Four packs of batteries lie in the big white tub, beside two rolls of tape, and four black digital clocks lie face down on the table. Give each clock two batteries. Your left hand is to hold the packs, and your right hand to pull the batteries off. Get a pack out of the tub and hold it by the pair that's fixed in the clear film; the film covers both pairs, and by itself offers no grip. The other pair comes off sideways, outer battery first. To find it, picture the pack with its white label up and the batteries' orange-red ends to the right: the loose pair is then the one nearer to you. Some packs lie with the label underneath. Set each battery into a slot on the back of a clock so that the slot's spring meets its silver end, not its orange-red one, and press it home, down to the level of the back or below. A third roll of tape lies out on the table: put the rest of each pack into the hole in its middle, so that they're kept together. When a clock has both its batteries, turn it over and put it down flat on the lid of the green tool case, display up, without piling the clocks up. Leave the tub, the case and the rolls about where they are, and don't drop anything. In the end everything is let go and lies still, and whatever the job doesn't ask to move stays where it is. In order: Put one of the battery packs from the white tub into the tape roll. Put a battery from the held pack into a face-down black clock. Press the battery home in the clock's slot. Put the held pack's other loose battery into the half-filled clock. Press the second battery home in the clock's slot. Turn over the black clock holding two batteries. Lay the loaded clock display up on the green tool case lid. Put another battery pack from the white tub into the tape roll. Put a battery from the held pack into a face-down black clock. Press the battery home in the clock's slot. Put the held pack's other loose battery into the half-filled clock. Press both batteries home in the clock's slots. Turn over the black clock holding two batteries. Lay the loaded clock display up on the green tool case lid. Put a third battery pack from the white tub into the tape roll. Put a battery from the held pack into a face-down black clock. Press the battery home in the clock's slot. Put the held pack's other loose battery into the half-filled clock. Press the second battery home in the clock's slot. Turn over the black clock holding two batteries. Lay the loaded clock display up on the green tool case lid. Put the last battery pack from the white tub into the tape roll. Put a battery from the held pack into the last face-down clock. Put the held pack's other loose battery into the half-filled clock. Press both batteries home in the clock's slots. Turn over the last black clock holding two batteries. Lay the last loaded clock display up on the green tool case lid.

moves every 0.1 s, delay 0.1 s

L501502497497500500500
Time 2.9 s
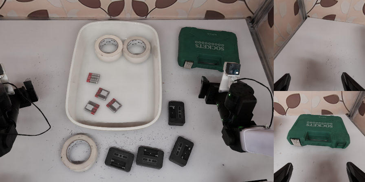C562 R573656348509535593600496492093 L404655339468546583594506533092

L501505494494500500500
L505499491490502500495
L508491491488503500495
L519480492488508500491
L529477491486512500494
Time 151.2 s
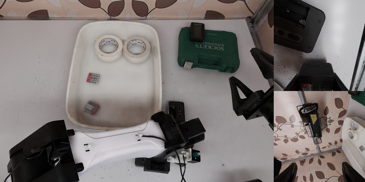C562 R558591316469515594484597480077 L520674286499600503489503401054

R493501498500497501500 L499428517492436456490
R486502497502494501500 L499434517488436454490
R471509494503487501500 L500440517483438452490
R460513492505482502500 L500442518479440450490
R448518489506477503500 L499440520475444447490
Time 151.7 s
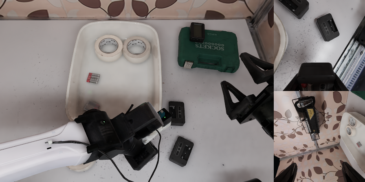C562 R554594315463515592486596478077 L511654289537592511558486420054

R440520487507474504500 L497437521473447444490
R435519485508473504500 L493434521471451441490
R434517484509473506500 L490431521469455438490
R435515485508475506500 L485428522468460436490
R437515486507477506500 L480425523468464435490
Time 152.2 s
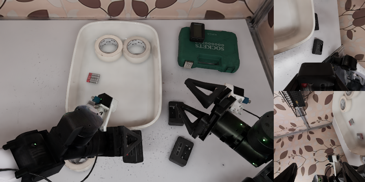C562 R527612308431515570495596474077 L499643293574562526565425490054

R442510485505480505500 L479428524476472442490
R447507484504482504500 L479432524484478450490
R458499485504486504500 L490445521493487465490
R467495486503489504500 L498459516499493477490
R479490491503493504500 L503467509503497485490
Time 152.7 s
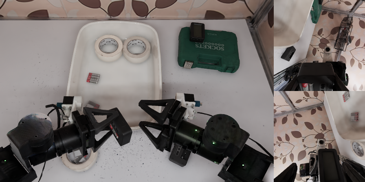C562 R505624301415519549505596471077 L490632300586528543516406530054

R486490495502495503500 L502472506505498489490
R493488499502498503500 L500473504506499490490
R494487499502498504500 L500474504506499491490
R495486500502498504500 L500476503506499492490
R495487500502499504500 L500477503506499493490
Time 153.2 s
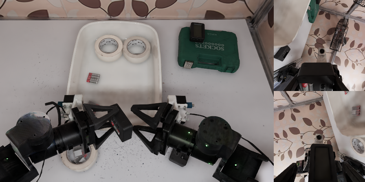C562 R502625299413519546506596472077 L491630301587524544510406533054

R496488500502499503500 L500479503506499494490
R496489500502499503500 L499482502505499495490
R496490501502499503500 L499486502504499496490
R497490501 L500491501503499498490
R498492500 L500496501
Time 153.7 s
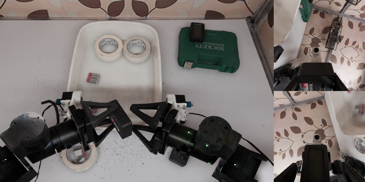C562 R501624299412517545504596473077 L491625302587517545504404528054

R499495500
hold
hold
hold
hold
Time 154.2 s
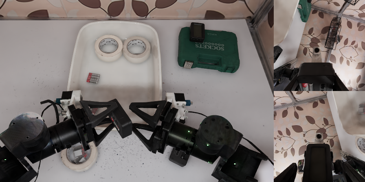C562 R501622299412515545503596474077 L491624302587517546504404527054

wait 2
R499500500
R498500499500501499500
R494497498
R491496497501501498500
R489498497
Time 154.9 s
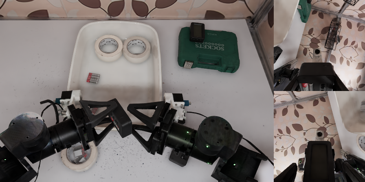C562 R499620298411514543503597475077 L491624302587517546504404527054

R489502497499502498500
R492506497499502497500
R494506499499502497500
R498503501499502498460
R500502503499502499460
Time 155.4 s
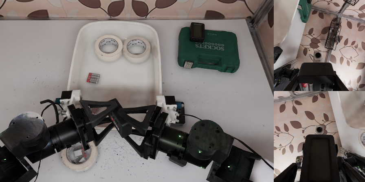C562 R495620295410515541504597475077 L491624302587517546504404527054

R502504503499503499472
R502503503500503499477
R502503503500503499477
R502503503500503499477
R502503503 L500502500499501500517
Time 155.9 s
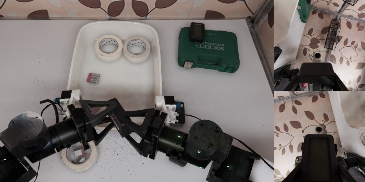C562 R494620295410515541505597475054 L491624302587516546504404527054

R502503503 L500502500499501500517
R502503503 L501502499499501500515
R500502500 L501502499
R499502499
R499502498
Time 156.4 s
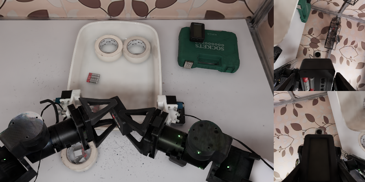C562 R495620296412516544504597475054 L491624302587516546504404527070

R499501498 L496506497498500502500
R500500498 L491509495497499503500
R506504498499499498490 L478514489496497506500
R513507497499500497490 L467521484495495509500
R529508510504506494490 L461535497500493524500
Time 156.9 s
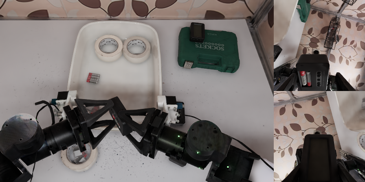C562 R495621296412517544506596474054 L488622300587516547503404526070

R542509522509511491490 L460550513503491538500
R552513540514518485490 L467562527502496555496
R556517550517521480490 L472563530500503564500
R557521556518522473490 L478555528498514566495
R558523559519521469490 L478551523495521565500
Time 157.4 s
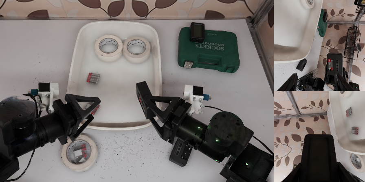C562 R512622309425519563513598485054 L476631309568551553545414524067

R558522560518519464490 L476546517492527561500
R557520560516517461490 L475541512489532557500
R556513560515513459490 L474539509485536552495
R555505561514511458490 L473540506481538549495
R556504562512508457490 L471541503477541544495
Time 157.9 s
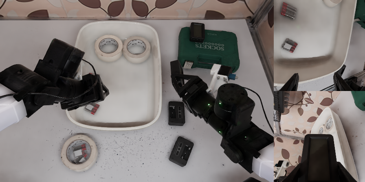C562 R533633331454533582548587492054 L474641323536588531591459510063

R556507562509505456490 L471539501474542541500
R557508562505502456490 L472541501473540535500
R557508562502500457490 L474542500473538530500
R557508561500498459490 L477544499478528523500
R557511559497498461490 L480543499483519517500
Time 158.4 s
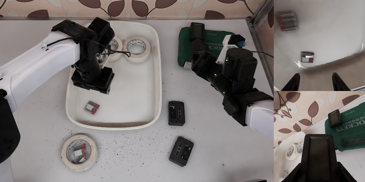C562 R556640360484545588587549490054 L473658336501600498594498466059

R558515557494497465490 L480534492487510512500
R558516556492497468490 L481525488491504509500
R556516554492498473490 L482515486492502507500
R553516551493498477490 L483513484493501507500
R545515544495499484490 L485510484493501507500
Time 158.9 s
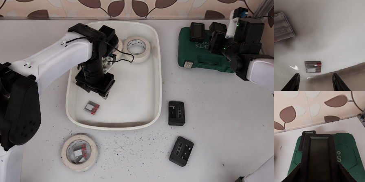C562 R577646386502553585599511490054 L470668338493599490590502456059

R540513539496501488490 L486509484493500507500
R528513526498502493490 L486507485493500506500
R518513516500502496490 L486507485493500506500
R511513505499501499490 L487507485493500506500
R508510503 L487507484493500506500
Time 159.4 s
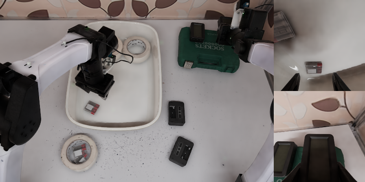C562 R588652398509555583599499489054 L470669338493599490590502456059

R506505503 L488505486493500506500
R506502503 L490504489495500505500
R506502503 L494502493497500503500
R506502502 L497502496
R505503502 L499501498
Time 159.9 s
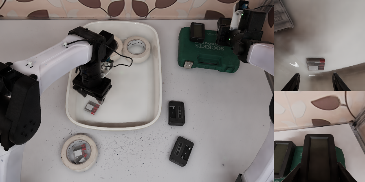C562 R588653398510555583599499489054 L467670334488598485590504456059

R503502501
hold
hold
hold
hold
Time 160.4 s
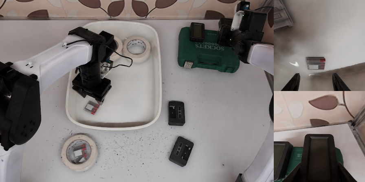C562 R590654399510555583599499489054 L467670334488598484589504456059

hold
R501501501
R501501503
R501504503501500499490
R502506503
R502504503
R501505501
R501508499
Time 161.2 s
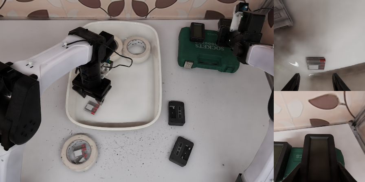C562 R590655400510554584599498489054 L467671334488598484589504456059

R500510498
R500513496
R500515495
R500514495
R500513496
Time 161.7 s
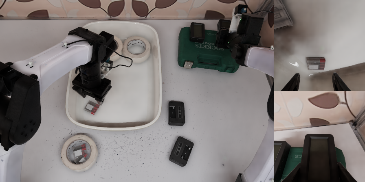C562 R590658400510553584599498489054 L467671334488598484589504456059

R500513496
R500512496
R500513495
R500513495498500501490
R500511496
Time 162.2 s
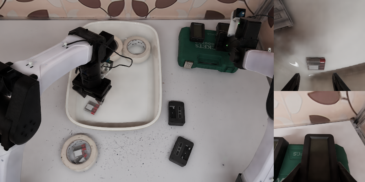C562 R590661399510553584599498489054 L467671334488598484590504456059

R500509496
R501507496
R501506496
R501506496
R500506496
R500505497
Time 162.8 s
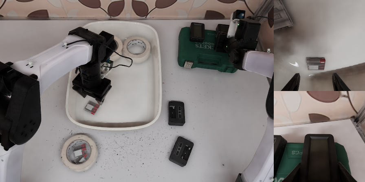C562 R590662399510554584599498489054 L467671334488598484590504456059

R500503498
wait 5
R499501501
R499502501
R500504501
R499506501
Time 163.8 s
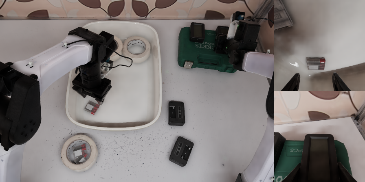C562 R590664398511555583599498488054 L467671334488598484590504456059

R499506501
R499508499
R499508498
R499508498
R499509497
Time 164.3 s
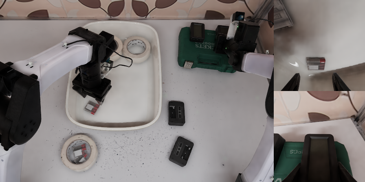C562 R590664399511553584599498488054 L467671334488598484590504456059

R499509497
R499509497
R499509497
R499508497
R499509497497500500490
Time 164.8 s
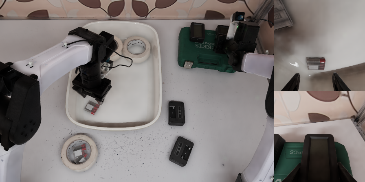C562 R590664399511552584599498488054 L467671334488598484590504456059

R499508497497500500490
R499508497497500500490
R500500500500500500490
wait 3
R500500500500500500514 L500503502
R500500500500500500512 L501505503
R500499499499500500510 L501510505501500499500
R500495499 L502514506
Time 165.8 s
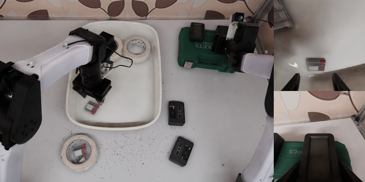C562 R590665399511553584599498488066 L467672334488598484589504456059

R500491498 L501516505
R499487497498500500500 L500517503501499499500
R499478496 L499515502
R499471496 L499511502
R500469496 L499507503
